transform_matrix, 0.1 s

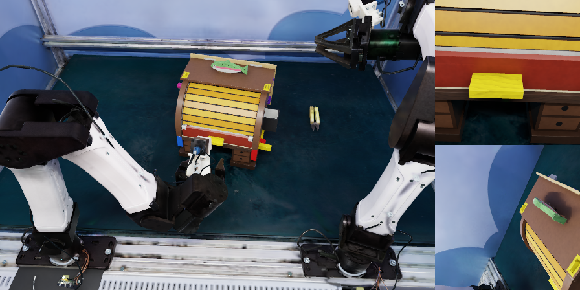R 325 -229 328, 32 93 -20, 40 -32 -86, 32. L 190 4 94, 96 -20 -20, -20 -98 4, 54. Camera -296 -34 686, 67 3 -74, 4 -100 0
right matrix: 0.858 0.404 0.316 0.325 -0.189 -0.323 0.927 -0.229 0.477 -0.856 -0.201 0.328; gripper: 0.032
left matrix: 0.208 -0.199 0.958 0.190 -0.007 -0.979 -0.202 0.004 0.978 0.036 -0.205 0.094; gripper: 0.054

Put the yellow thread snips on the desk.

right gripper: 0.033
left matrix: 0.205 -0.195 0.959 0.189 -0.017 -0.981 -0.195 0.007 0.979 0.024 -0.205 0.094
